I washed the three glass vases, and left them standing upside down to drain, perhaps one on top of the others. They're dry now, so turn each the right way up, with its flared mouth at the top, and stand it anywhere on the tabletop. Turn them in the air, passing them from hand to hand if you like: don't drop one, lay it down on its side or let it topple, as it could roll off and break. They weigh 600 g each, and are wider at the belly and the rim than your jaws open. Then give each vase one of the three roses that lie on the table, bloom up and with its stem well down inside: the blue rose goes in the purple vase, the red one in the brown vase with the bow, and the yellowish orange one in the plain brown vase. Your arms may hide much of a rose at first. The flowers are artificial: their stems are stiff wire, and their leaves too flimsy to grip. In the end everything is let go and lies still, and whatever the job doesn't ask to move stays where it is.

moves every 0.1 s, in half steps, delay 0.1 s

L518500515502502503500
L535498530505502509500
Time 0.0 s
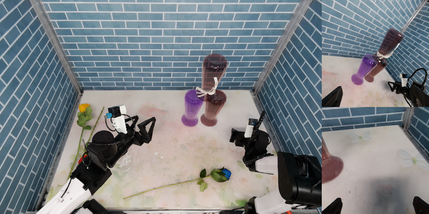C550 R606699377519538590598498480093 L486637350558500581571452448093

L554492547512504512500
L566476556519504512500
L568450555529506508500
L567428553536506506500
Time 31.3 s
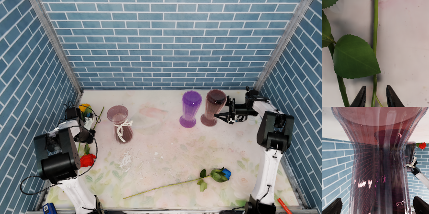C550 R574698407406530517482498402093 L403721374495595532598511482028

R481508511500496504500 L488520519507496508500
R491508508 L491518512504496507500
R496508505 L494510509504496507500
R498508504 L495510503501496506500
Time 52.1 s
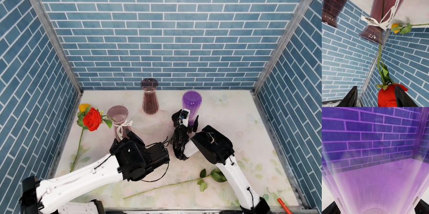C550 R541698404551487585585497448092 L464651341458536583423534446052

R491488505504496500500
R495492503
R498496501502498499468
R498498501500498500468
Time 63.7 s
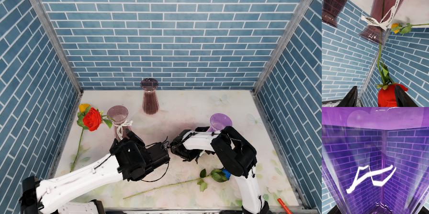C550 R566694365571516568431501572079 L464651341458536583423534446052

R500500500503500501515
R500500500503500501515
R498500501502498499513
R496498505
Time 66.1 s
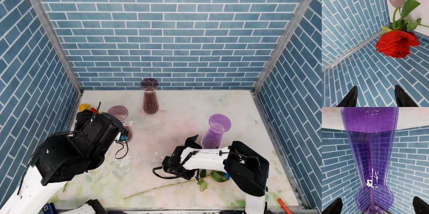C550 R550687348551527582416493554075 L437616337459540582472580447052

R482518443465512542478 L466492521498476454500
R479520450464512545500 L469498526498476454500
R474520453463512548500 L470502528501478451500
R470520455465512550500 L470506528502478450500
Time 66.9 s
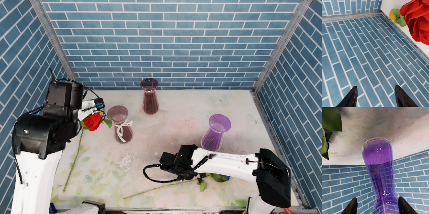C550 R543689335538567563428479566053 L418617343450560563525579444052

R460516461464512552500 L471534536507480449500
R461514463465512554500 L473538540507478449500
R457512463465512554500 L475548543505478450500
R454512462464512557500 L473556544503476451500
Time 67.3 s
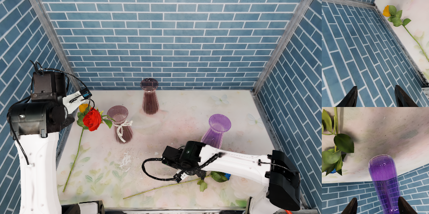C550 R540690331526583550438474574053 L408624347454571553550570449052

R453512461465512554500 L478566544503476451500
R451510462465512554500 L482572544503476454500
R459510467472508543500 L494556536503482463500
R460510468472508543500 L495564538503482466500
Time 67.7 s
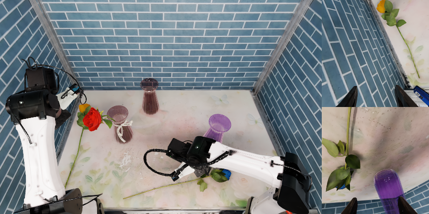C550 R536690327510592537448473581053 L402634350460581543570557456052

R460508468472508543500 L493568542503480466500
R462504472474508539500 L492564537502482468500
R457500472475508541500 L492570545502480468500
R454500470475508543500 L493574546502480468500
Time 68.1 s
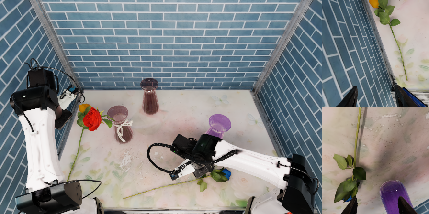C550 R534691325500596528454475585053 L400643353466587536580547461052

R457500472475508541500 L495568543501482471500
R456498473475510543500 L494574544501480471500
R453496472474512546500 L494580544500478469500
R454494474475510543500 L496574540501478471500
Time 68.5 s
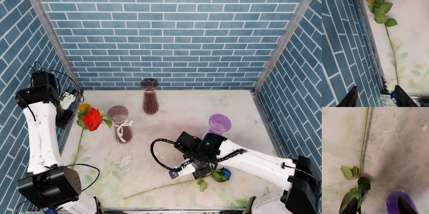C550 R531692322488597519460478589053 L398654356473592528588536469052

R451490473474510546500 L495580543500478469500
R448488473474510546500 L497584542500476469500
R451490473476510545500 L499580538501478471500
R448486473474510546500 L501586537500478469500
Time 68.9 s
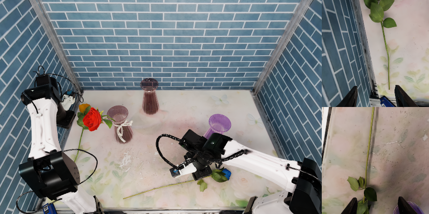C550 R529693319474596509468483593053 L396668361482596520595522479052

R448484476474510546500 L501582537500478469500
R449482477474510546500 L502578534501478471500
R454480481479508538500 L505560527503484477500
R455478483481506535500 L507552524502486480500
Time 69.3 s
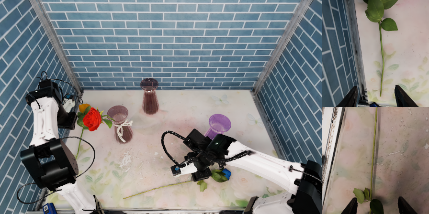C550 R527693317463593502474488596053 L395679364489598515599512489052

R456476485483506534500 L508544521503488482500
R460478484485506533500 L507546519502488480500
R464478487485506530500 L506544517500490481500
R464476487487504529500 L508540514501492483500
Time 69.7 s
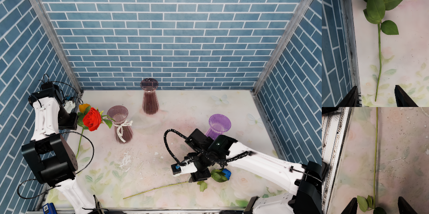C550 R525693316456590498477491597053 L394684366493599514600508495052

R463476490488504526500 L509536511502492485500
R466478490488502526500 L509532511502494485500
R468478489489502525500 L508532509502494485500
R469478491489502525500 L509534511500494484500
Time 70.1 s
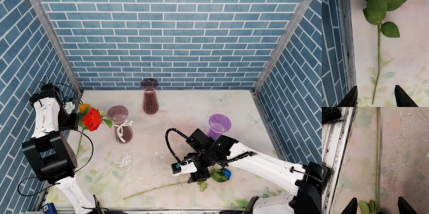C550 R524693316453588496479493597053 L394687367495599513600505498052

R470478490491502524500 L511530510501494486500
R470476493490502522500 L511524507502496487500
R471476492492502521500 L511514507503498489500
R473476493493502519500 L510512505504498491500
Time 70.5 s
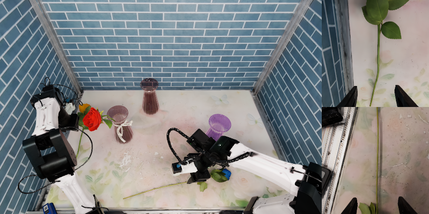C550 R524693315451587495479494598053 L394689367497599512600503499052

R473478493493502519500 L512512504503500489500
R477480493493500516500 L512512504503500489500
R482484494496500512500 L510512501502500492500
R489490497497500507500 L507512500501500495500
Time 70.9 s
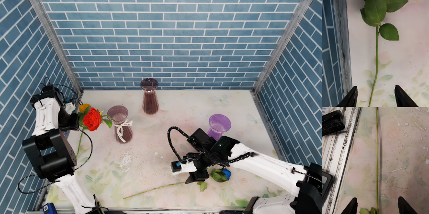C550 R521690315445583493481495598053 L395689368500599514600500500052

R495494499 L504508500
hold
hold
hold
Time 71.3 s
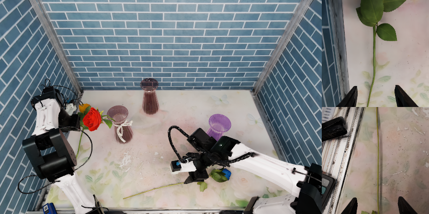C550 R521690315444582493481496598053 L395691368501599514600499500052

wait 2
R496520500 L498522501
R493542500 L496544505
R490570495 L492568510
R489592490501498497500 L488580519
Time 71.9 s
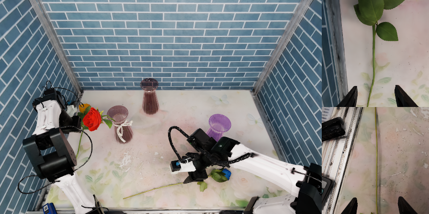C550 R520692315443582494481495598053 L396695368502599513600498500052

R487580494 L487566522
R484576500 L487566522
R480574505 L489566521
R482576501 L491564517
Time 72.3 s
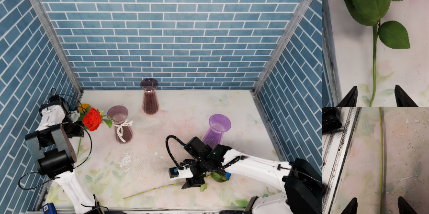C550 R518704313443582492480496598053 L395708369502599512600498500052

R487572501 L492562514
R487554506 L492546514
R491546508 L492534514
R494540506 L493526511
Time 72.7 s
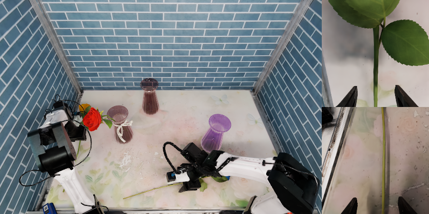C550 R516712313442581492480496598053 L394717370502599513600498500052

R499538503 L495522508
R502532499 L497516507
R504528500501500495500 L498510504
R506524499501500495500 L498506501
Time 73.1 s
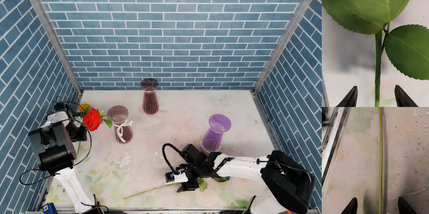C550 R515714313441580493480494598053 L394719371502599514600498500052

R508524498500500493500 L498506501
R510522497500500493500 L500506500
R510522497500500493500 L499506498
R510520497500500493460 L499504498497500499460
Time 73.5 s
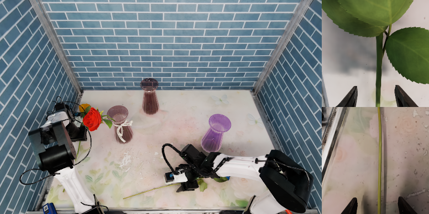C550 R515716313442581493480495598053 L394719371502599514600498500052

R506512499501500495460 L499502498498500501460
R504506500501500497466 L499500498498500501467
R502502499502500499487 L500498500498500501488
hold
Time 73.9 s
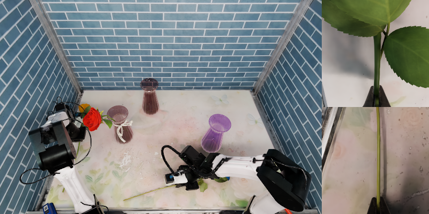C550 R516717313444582493480495598003 L394720371502599514600498500004

hold
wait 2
R502480499 L497474499
R502458499 L497452499
R505434501 L499424505503500501498
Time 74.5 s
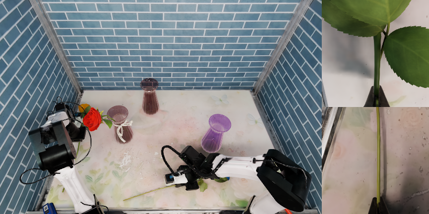C550 R516717312444583493480495598002 L394719370502599512600498500003

R504410507504500500499 L502406511507498503498
R516392518511502495499 L512380523519494505498
R533386524517502490499 L518358534531490509498
R555386530523502484499 L527344549542488512498
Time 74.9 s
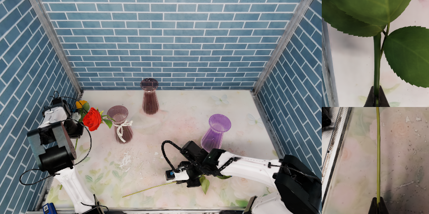C550 R517703314444583498481490598002 L394708372500599515600499503003

R571390532526502477499 L532342560548486513498
R585394535528504473499 L532348565551482511498
R589396535532504471499 L529356567552480513498
R594398536534502470499 L525356569557480512498
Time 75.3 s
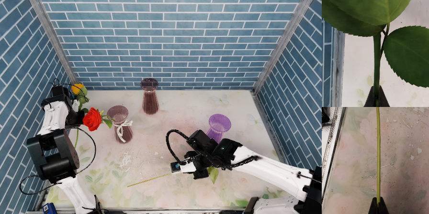C550 R525686320451587512482477595002 L400689380494594533599503510003

R596398535535502469499 L524350574560478515498
R599398536535502469499 L525342576565478515498
R601398535535504469499 L523336577568478515498
R576430522526502477499 L513368560556484511498
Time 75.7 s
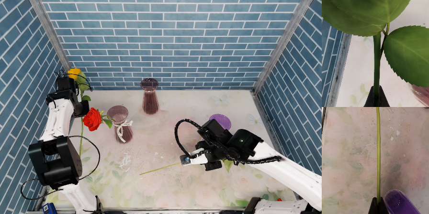C550 R536671326463588529480462590002 L406675388486585550598505519003

R576428522526502477499 L512364558557482512498
R579422522527502475499 L515356559558482511498
R588398533534504475499 L522336564567480513498
R568420524528502481499 L519352554560486510498
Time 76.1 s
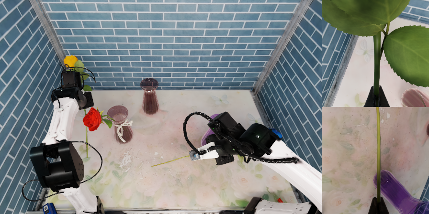C550 R545661330472587541477453585002 L410665395478576561596506527003

R572422519527502479499 L518342550565484510498
R578420521528502473499 L520336549566480509498
R562430518525502480499 L513356541558484507498
R569422521529504478499 L523342542563484508498
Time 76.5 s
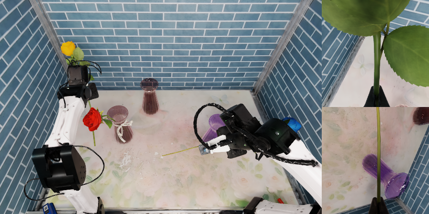C550 R553652333479584551474445580002 L414655400473565571594504533003

R575418520529504475499 L527336540567482506498
R564428517525504480499 L519352531560484506498
R568418520529504478499 L527338533563482504498
R576416517528506473499 L534336529567480502498
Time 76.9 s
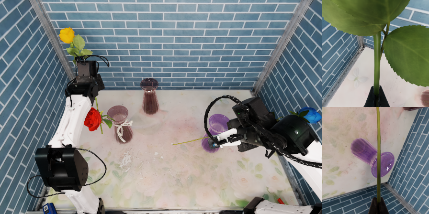C550 R561642337487578562469438572002 L420643406466550580592501539003

R563428516524506478499 L524356520558482503498
R568422515528506476499 L535360523560482499498
R574420514528506469499 L542366519559480497498
R586400515533510466499 L556352520566476493498
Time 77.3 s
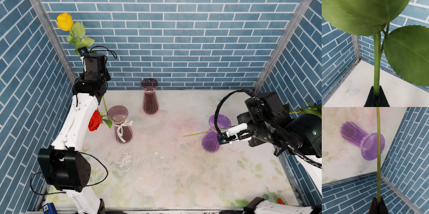C550 R570632340496571571465433565002 L426629409460534585589494545003

R567418511528508473499 L544372511557482494498
R544452506516504481499 L517400501544486495498
R525478503509502488499 L491428496530488496498
R517482501508502493499 L481438495526490496498
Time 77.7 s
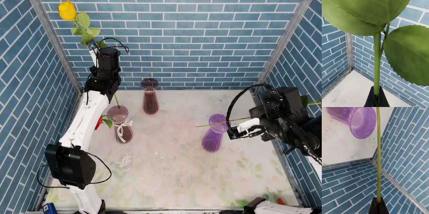C550 R577624341504564577459431560002 L434620411456522587587487547003

R515482502507504496499 L486442497524494497498
R513482502508504498499 L489444497522496498498
R513482502508504498499 L492448498520496498498
R507484500507502500499 L495456496517498497498
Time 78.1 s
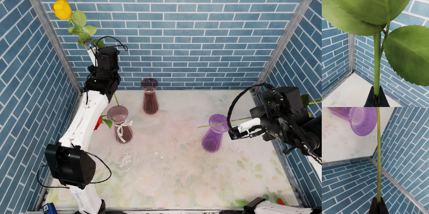C550 R578624341506563577458432560002 L433617411454518587586483549003

R504486500505502501499 L498468497512500497498
R502488499 L501486497
R500494500 L501496497
L502500496
